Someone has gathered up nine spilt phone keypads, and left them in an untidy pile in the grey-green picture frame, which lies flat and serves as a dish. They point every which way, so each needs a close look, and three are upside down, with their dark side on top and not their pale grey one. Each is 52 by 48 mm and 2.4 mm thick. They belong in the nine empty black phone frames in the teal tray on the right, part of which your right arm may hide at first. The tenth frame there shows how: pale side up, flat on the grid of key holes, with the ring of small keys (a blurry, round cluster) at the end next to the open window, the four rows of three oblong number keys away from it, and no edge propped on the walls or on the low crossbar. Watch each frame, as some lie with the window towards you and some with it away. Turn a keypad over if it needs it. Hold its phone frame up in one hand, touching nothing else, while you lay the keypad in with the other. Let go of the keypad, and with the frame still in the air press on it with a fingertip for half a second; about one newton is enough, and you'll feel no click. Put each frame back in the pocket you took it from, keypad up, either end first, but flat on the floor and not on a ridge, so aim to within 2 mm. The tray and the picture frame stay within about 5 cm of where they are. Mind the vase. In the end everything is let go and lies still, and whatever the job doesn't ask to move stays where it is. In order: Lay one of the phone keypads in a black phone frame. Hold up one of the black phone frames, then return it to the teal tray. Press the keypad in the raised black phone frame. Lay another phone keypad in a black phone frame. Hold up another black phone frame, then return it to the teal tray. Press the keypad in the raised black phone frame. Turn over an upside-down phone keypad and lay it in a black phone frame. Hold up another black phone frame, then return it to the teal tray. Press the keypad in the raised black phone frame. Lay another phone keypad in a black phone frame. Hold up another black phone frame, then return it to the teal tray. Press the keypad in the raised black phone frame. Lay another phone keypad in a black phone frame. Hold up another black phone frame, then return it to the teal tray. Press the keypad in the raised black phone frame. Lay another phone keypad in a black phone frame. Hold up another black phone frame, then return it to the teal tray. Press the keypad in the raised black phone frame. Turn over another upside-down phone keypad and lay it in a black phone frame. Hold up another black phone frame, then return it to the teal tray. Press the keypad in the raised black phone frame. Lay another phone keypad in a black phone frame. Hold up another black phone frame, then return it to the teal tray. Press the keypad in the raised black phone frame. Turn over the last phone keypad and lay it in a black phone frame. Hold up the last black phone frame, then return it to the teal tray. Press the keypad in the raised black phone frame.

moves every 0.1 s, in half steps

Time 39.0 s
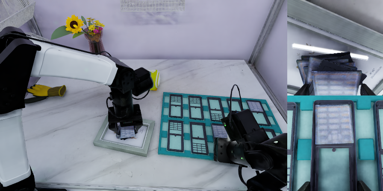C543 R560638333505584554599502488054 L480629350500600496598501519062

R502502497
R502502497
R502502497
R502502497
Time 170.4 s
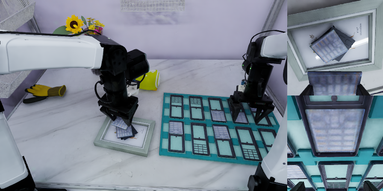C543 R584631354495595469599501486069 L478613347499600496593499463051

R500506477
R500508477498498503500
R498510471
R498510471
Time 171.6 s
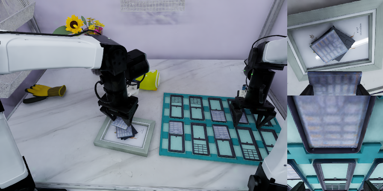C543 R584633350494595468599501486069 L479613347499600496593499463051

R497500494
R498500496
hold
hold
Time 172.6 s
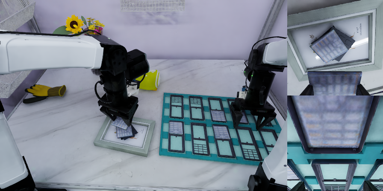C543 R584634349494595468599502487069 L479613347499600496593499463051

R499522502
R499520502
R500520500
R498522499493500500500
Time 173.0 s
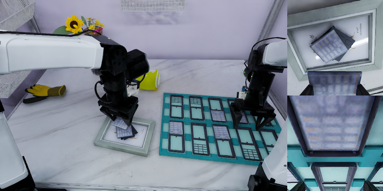C543 R584635349494595469599502487069 L479613347499600496593499463051

R499524497493500500500
R498526499493500500500
R498526499
R498526499
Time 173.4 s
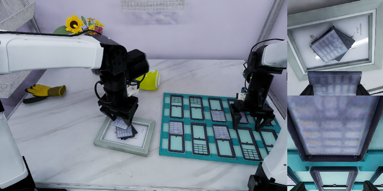C543 R584636349494595468599502487069 L479613347499600496593499463051

R499524497
R499520497
R499518497
R499516497
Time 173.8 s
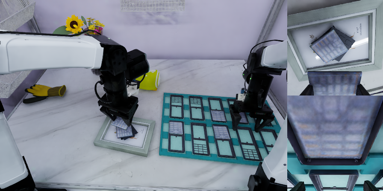C543 R584637349494595468599502487069 L479613347499600496593499463051

R499516497
R499514497
R500508500
hold
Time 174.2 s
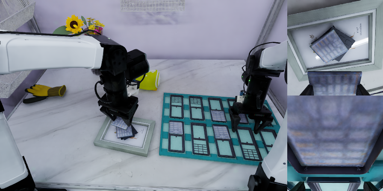C543 R584639349494594466599502487069 L479613347499600496593499463051

hold
hold
R500500500500500500479 L503500495499512502500
R498500499500500500479 L505498491499522502500
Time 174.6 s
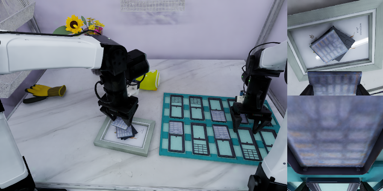C543 R584639349494594466599502487057 L479613347499600496592499462051

R498498499500500500480 L512498484499536502500
R498498499500500500487 L515494478500544500500
R498492499500500500487 L519492472500550500500
R500486500500500500487 L521490468500554500500
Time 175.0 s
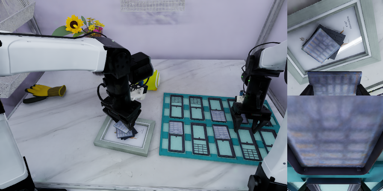C543 R584639349494594466599502487054 L481613344498600496583500444051

R500474500 L523490465499556502500
R500460500 L524488463500558500500
R499442502 L524488466500558500500
R500430504 L525486468500558500500
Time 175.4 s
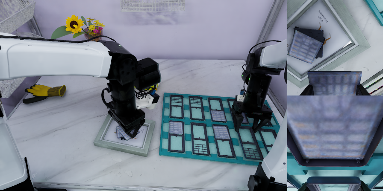C543 R583636349494593464599502487054 L485613338496600497564500423051

R480428502503502499490 L527486469500558500500
R459432499503504499490 L529486470501558498500
R430444497500506500490 L528486472501554498500
R415456495502508501490 L527484474501552498500
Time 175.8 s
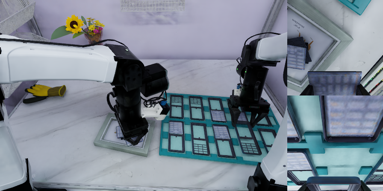C543 R577630349496593464599500489054 L489613332495600497541499409051

R420462498502510501490 L524484479501544498500
R418468499503514502490 L522486482501540498500
R416472498503516502490 L520486481501538498500
R409474498503514502490 L523486481501538498500
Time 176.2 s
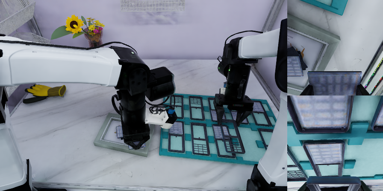C543 R564628349497593464599499488054 L492613328494600498523499403051

R432476498504512505490 L518486485501528498500
R432476498504514505490 L519486488501528498500
R427476499504514505490 L520488486501530498500
R413474499505514503490 L522488482501536498500
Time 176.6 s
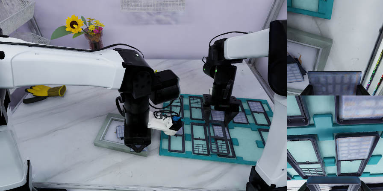C543 R553628348496593463599498485054 L494613326494600499509499400051

R430476501504510505490 L518488485501528498500
R430476506504514505490 L516488488501528498500
R427478507504514505490 L517488491501528498500
R412480505502514504490 L520490489501530498500
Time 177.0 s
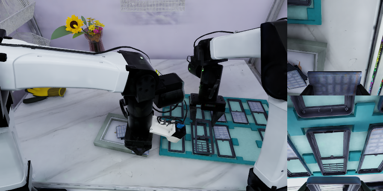C543 R542627348496594465599498483054 L496613324493600500495500400051

R428484500501510505490 L518490489501524498500
R428490500500512504490 L513490494499522497500
R426492501500514504490 L513490498499522497500
R412492505501514503490 L514492499499526497500
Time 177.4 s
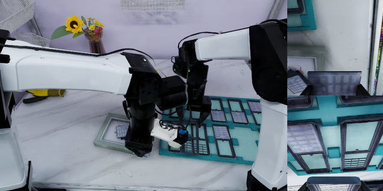C543 R531626347495594465598498481054 L497614323493600501485500401051

R426490504500510504490 L514490499499520497500
R426490504501512505490 L510490499499514497500
R424490505501514505490 L510486499500508496500
R415490504501512505490 L510486499500506496500
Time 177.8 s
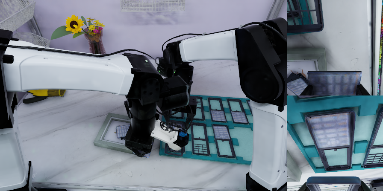C543 R520626346495594465598498478054 L497614323493600501479499402051

R426492504501510505490 L510486499
R436492503500510504490 L510486499
R448490502500510504490 L508488498
R450490503500510504490 L505492496
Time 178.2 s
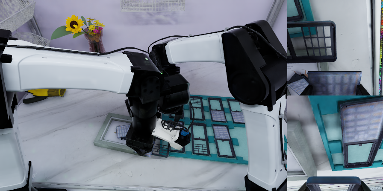C543 R511627346494594465597498476054 L498613323494600502477500403051

R454488499500508504490 L500496496
R462488499500508504490 L499498497
R474490501500506504490
R478490501500506504490
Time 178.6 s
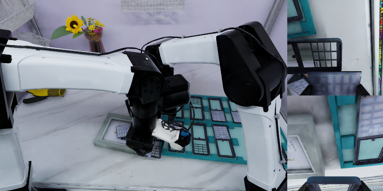C543 R506626345493594465597498474054 L498613322494600502477500403051

R477490500500506504490
R472488500500504504490
R470488499501504505490
R471488497501504505490
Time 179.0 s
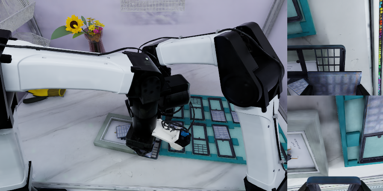C543 R504626344493594466596497474054 L498613322494600501477500403051

R479488500500504504490
R482488503499504506490
R487490506500504507490
R488490505500502504490
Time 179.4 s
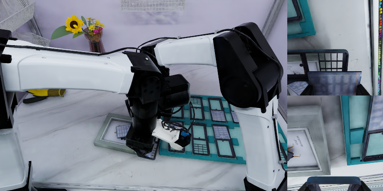C543 R503626343493594466596498473054 L498613322494600501477500403051

R490490506
R490490506
R494492503
R497496501
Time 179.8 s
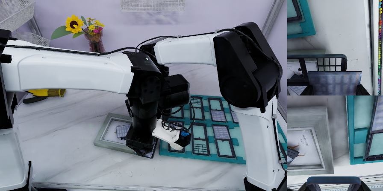C543 R502625344491594466596499472054 L498613322494600501477500403051

R499498497
hold
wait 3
L501506505
L504512509499498497500
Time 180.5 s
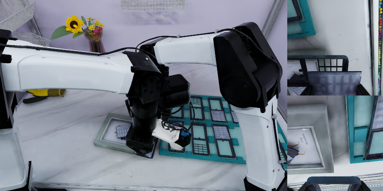C543 R502625344491593465596499472054 L499613322494600501477500403051

L505516512
L503516511
L500522512
L498526511497500501500
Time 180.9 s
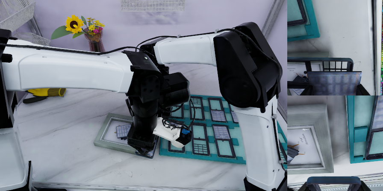C543 R502625344491593465596499472054 L500613324497600501477501403051

L498528511
L498530511495500501500
L499530509
L499528506
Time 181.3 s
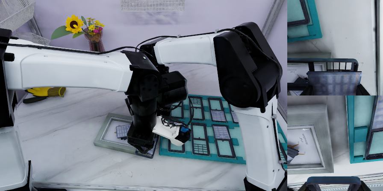C543 R502625344491593465596499472054 L500614325498600500478500403051

L496528502497500505500
L496528500496500507500
L495528501496500507500
L495528501496500507500
L495526501496500507500
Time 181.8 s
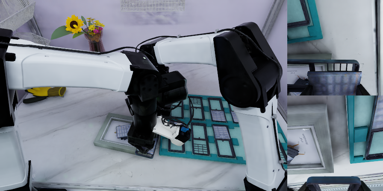C543 R502625344491593465596499472054 L500614325498600500478500403051

L496524500496500507500
L496518500
L498508499
hold
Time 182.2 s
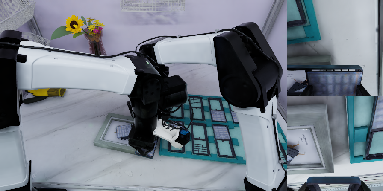C543 R502625344491593465596499472054 L500617325496600499478498403051

hold
hold
L500500500500500500514
L500500500500500500509
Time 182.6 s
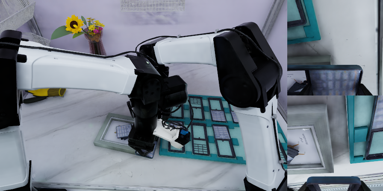C543 R502625344491593465596499472054 L500617325496600499478498403059

L500500500500500500505
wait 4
L498492499
L498486499
L495482488
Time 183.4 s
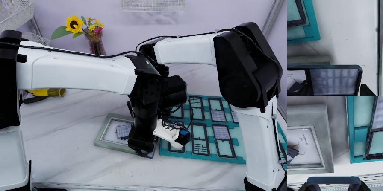C543 R502625344491593465596499472054 L499617325496600498478498403061

L494478478
L492480470
L490482462
L490488465
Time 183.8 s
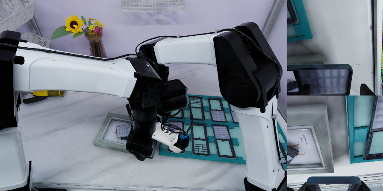C543 R502625344491593465596499472054 L498618322494600498477496403061

L494492474503498495500
L501500487504496493500
L504506493504496493500
L504512493503498495500
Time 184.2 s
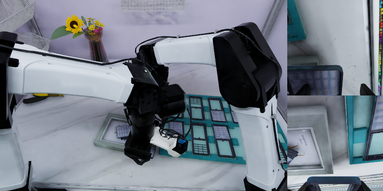C543 R502625344492594466596498473054 L497619320495600498478497403061

L502520492
R497494498 L501516491
R496492495497502505490 L498510487
R497490494496502507490 L499508486
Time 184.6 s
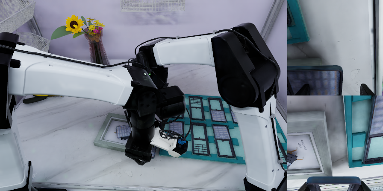C543 R502626345493594467596497473054 L498621321496600500478499402061

R495490493496502507490 L497506485
R495490493496502507490 L497506485
R493490492497502505490 L496506484
R493490492497502505490 L496506484
R495490493497502505490 L495506485
R497490494 L496506486
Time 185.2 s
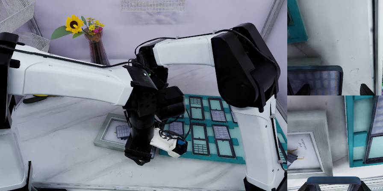C543 R502626345492594467596498473054 L498621321496600500478499403061

R497490494 L496506486
R497490494 L498492487
R499488495 L498476487
R499490497 L500468488
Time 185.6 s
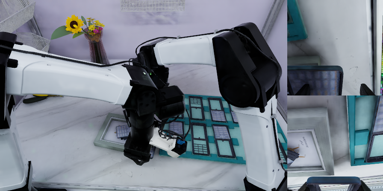C543 R501625345490594466596500472054 L497620321495600500478499403061

R501494498 L503464490
R505502499 L503472490
R506508501 L507480492
R507510504501498494490 L507484495
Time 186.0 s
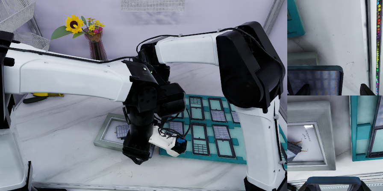C543 R501624344488593465596502471054 L496618320493600498478497403061

R507510504501498494490 L511484497502500492500
R507510504501498494490 L511484497502500492500
R506508506501498494490 L511484497502500492500
R506508506 L508484498503500495500
R504510509 L507486500
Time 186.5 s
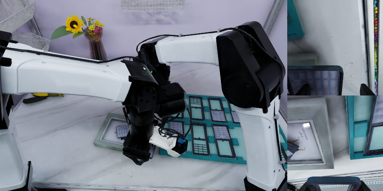C543 R501623343489593464596500471054 L497617319495600498477497403061

R501512510 L506488501
R500512512 L505490503
R500512512 L503492502
R501514510 L501494503
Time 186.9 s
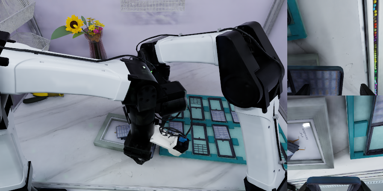C543 R501623343489593464596500471054 L498616319496600499478498403061

R502512508
R499508509
R499504506
R498502503
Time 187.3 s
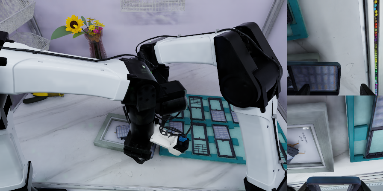C543 R501624344490593465596499471054 L498616319496600499478498403061

hold
hold
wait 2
R501502498 L498486496
L497472494
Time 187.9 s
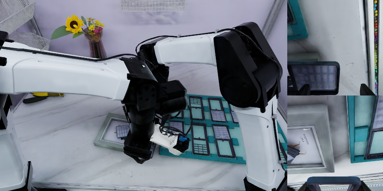C543 R501625344490593465596500471054 L498615320497600499478499403061

R508504498 L491460479
R517506498 L485456466
R541502496 L478470474498486503500
R565498496500496500490 L475484491498472503500
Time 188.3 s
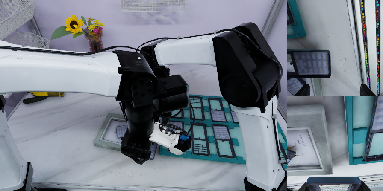C543 R503627343491593464596498472054 L497608316498600500479500402061

R585488500 L476500509497462505500
R594478508505494503490 L477510517497458505500
R581476507507492504490 L477514519497460505500
R584484502505490503490 L475516520497462505500
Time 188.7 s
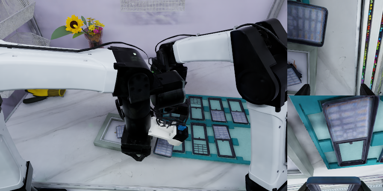C543 R516626345491593465596499472054 L496608318498600499496499400061

R590488496503488502490 L476516521498462503500
R597490496502488501490 L478518522498460503500
R601490500503490502490 L480518523498460503500
R600490498503488502490 L482520524498460503500
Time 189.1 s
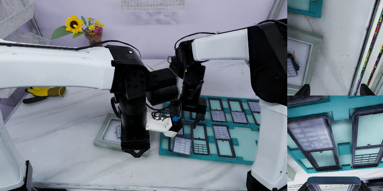C543 R530626346491593465596500474054 L493608322497600498514499401061

R601492493502488501490 L482520524498460503500
R568490490502488501490 L483518518498470503500
R568492490502488501490 L484518516499470502500
R575494490502488501490 L483520518499468502500
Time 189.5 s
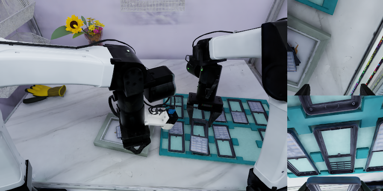C543 R542626348492593465597500477054 L492609325498600498529499404061

R589494489500488500490 L480520523499462502500
R601496493500490500490 L481520526499460502500
R599498492500488500490 L482520524499460502500
R597500489500486500490 L482520524498460503500
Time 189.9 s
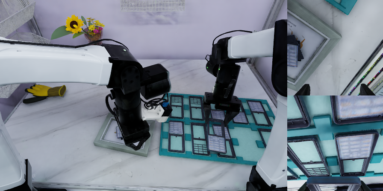C543 R557627349492594466597501478054 L490611328498600497546499411061

R565498487500488500490 L486518517498470503500
R564500488500488500490 L486518517498470503500
R572504491500488500490 L486522517498468503500
R585510493499488502490 L481524521498464503500
